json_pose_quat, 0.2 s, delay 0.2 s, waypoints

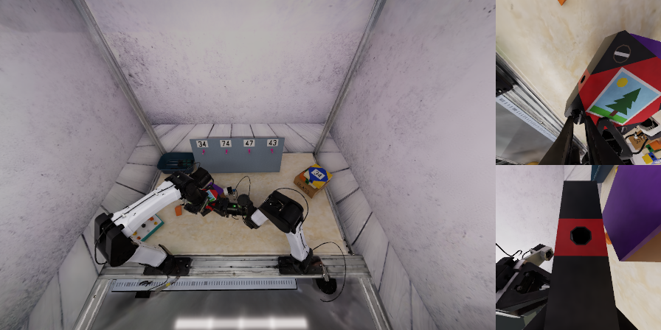R 243 118 142, 15 99 -4, 5 -5 -100, 30. L 213 153 175, 7 -6 -100, 92 -39 9, 14. Camera -142 -67 893, 66 0 -75, 0 -100 0
{"right": {"position": [0.243, 0.118, 0.142], "rotation": [0.688, -0.721, 0.037, -0.072], "gripper": 0.030}, "left": {"position": [0.213, 0.153, 0.175], "rotation": [0.045, 0.832, 0.552, 0.010], "gripper": 0.014}}

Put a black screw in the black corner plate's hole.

{"right": {"rotation": [0.688, -0.721, 0.036, -0.071], "gripper": 0.000}, "left": {"position": [0.212, 0.154, 0.170], "rotation": [0.038, 0.832, 0.553, 0.006], "gripper": 0.000}}
